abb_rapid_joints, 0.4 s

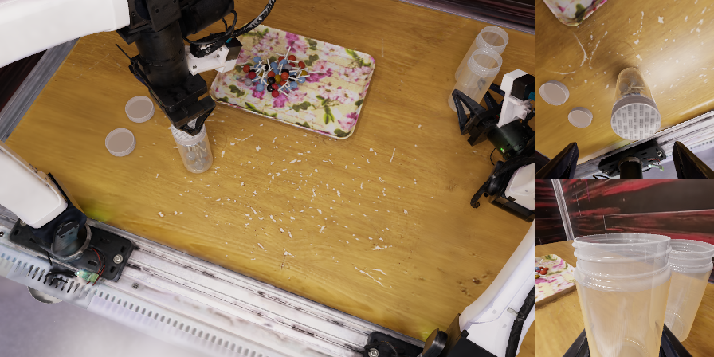R joints -11 140 58 80 -57 1, 495 -262 60, 70 71 -1, 71 -70 -3, 55. L joints -29 87 76 -81 0 3, 219 182 159, -3 1 -100, -54 -84 0, 80. Camera -97 -81 735, 40 15 -91, 34 -94 0
T_ROB_R: MoveAbsJ [-11.4,139.8,57.6,80.3,-57.3,0.8], vmax, fine, tool0;
T_ROB_R: g_MoveTo 54.8;
T_ROB_L: MoveAbsJ [-29.1,87.0,75.6,-80.7,0.1,3.3], vmax, fine, tool0;
T_ROB_L: g_MoveTo 80.2;

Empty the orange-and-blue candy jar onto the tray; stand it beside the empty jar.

T_ROB_R: MoveAbsJ [-12.3,143.3,58.6,82.7,-58.2,0.2], vmax, fine, tool0;
T_ROB_R: g_MoveTo 14.0;
T_ROB_L: MoveAbsJ [-31.3,86.1,75.7,-80.0,0.4,4.7], vmax, fine, tool0;
T_ROB_L: g_MoveTo 81.3;
